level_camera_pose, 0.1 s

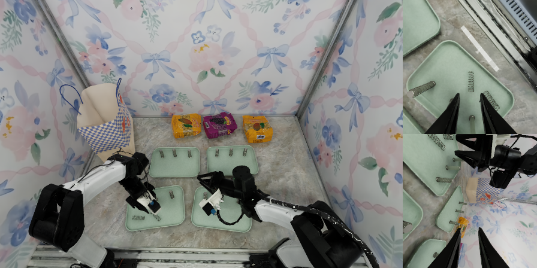R -23 727 377, -87 25 41, -25 -97 6, 30. L -230 805 300, 31 90 -29, -65 -1 -76, 35. Camera 878, -3 76 64, 100 3 0
R494682344413525541475403506030 L443701325531590471435499424035

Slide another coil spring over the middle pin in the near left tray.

R494682344413525541475403506031 L443703325532591472435499424031
